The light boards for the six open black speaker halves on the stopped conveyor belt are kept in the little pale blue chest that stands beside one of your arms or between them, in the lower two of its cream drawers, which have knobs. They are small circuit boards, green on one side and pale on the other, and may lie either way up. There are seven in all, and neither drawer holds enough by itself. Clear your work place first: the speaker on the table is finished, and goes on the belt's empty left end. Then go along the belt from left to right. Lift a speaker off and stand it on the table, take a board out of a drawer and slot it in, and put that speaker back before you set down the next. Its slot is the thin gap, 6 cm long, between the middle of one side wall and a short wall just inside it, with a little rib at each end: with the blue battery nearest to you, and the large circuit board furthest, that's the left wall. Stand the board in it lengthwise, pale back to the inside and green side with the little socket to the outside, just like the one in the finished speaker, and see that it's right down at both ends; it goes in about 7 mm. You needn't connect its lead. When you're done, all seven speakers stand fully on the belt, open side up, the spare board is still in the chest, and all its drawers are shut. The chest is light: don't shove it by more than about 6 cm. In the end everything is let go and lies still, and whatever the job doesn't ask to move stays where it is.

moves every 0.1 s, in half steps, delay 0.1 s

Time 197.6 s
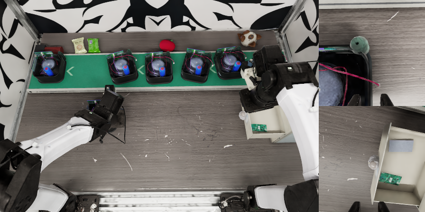C566 R565678327503598518597493521017 L449716334499588547600501500021

L498514493
L496514492
L496512492
L499506494
hold
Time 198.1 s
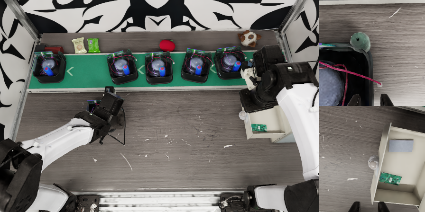C566 R565678327503598518597493521017 L448717333498588547600502500021

hold
hold
hold
hold
L501500498497500500479
L501500498497500500479
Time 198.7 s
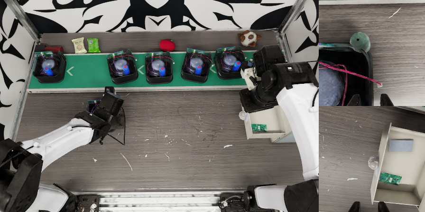C566 R565678327503598518597493521017 L448717333499588547600501500014

L501500498497500500493
hold
L500488500
L500474500
L501450498
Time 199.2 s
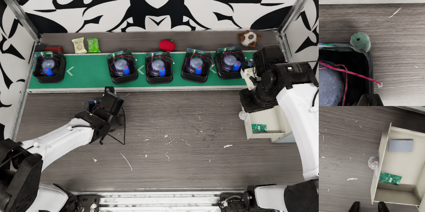C566 R565678327503598518597493521017 L449717333499588547600501501003

L502426501
L495402516
L489382535513498497498
L481382562518498497498
L465394580517498498498
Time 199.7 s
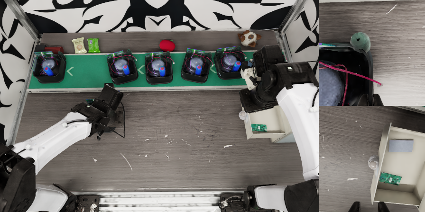C566 R565678327503598518597493521017 L449709332499592540600501500003

L464418572514500501498
L464440576513502503498
L464458582510506503498
L458464592510504503498
L469458578514504501498
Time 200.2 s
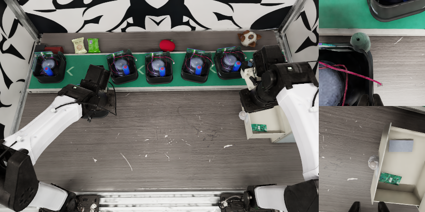C566 R565678327503598518597493521017 L442702344499592540600500503003

L474454582519506502498
L476454589519506502498
L470458610517504501498
L472458591519502502498
L473458589519504502498
